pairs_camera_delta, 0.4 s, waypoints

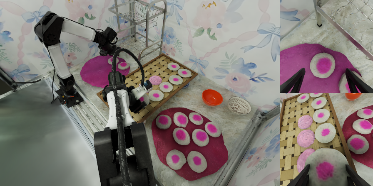R 6 35 661, 53 9 85, 52 75 -40, 69. L -206 -292 994, 10 9 99, 99 4 -10, 91. Camera 672, 0 -62 -79

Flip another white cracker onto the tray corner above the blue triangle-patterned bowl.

R: position x=+20 y=+21 z=+42 rotation rx=-8.9 ry=+3.6 rz=+2.2 grip=-15 | L: position x=-5 y=+29 z=+38 rotation rx=-2.3 ry=-3.7 rz=+3.3 grip=+1
